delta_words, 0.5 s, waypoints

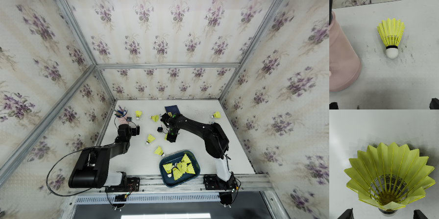R 63 746 347, -1 100 0, 29 1 96, 57. L -255 713 433, -4 47 88, 100 9 -1, 89. Camera 791, 1 76 65, 100 -1 0

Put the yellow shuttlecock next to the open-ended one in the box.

R right 3 down 26 away 5 tipright 1 open 1 L right 0
